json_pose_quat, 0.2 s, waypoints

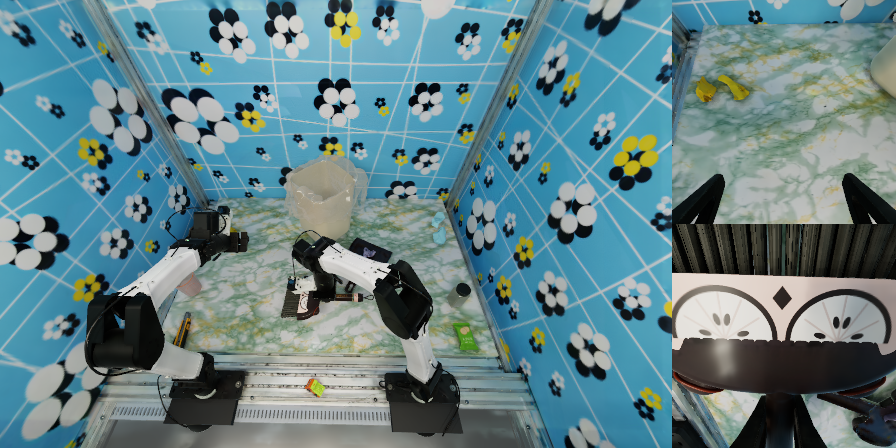R 239 -30 87, -4 -5 -100, 100 -4 -4, 20. L 415 301 161, 69 0 -73, 0 -100 0, 93. Camera -116 -71 874, 65 2 -76, 2 -100 -1
{"right": {"position": [0.239, -0.030, 0.087], "rotation": [0.003, 0.721, 0.693, -0.031], "gripper": 0.020}, "left": {"position": [0.415, 0.301, 0.161], "rotation": [0.001, -0.929, 0.002, -0.370], "gripper": 0.093}}

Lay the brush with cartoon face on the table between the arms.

{"right": {"position": [0.196, -0.014, 0.081], "rotation": [0.001, 0.740, 0.673, -0.013], "gripper": 0.017}}
